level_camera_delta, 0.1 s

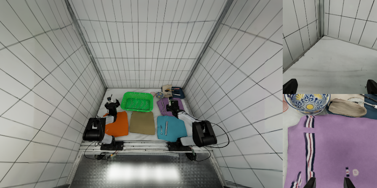R 312 793 504, 4 68 73, 99 -11 4, 35. L -322 742 529, -37 23 90, 92 -6 39, 92. Camera 901, 0 76 65, 100 0 0

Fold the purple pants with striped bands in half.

R473503499489490494499
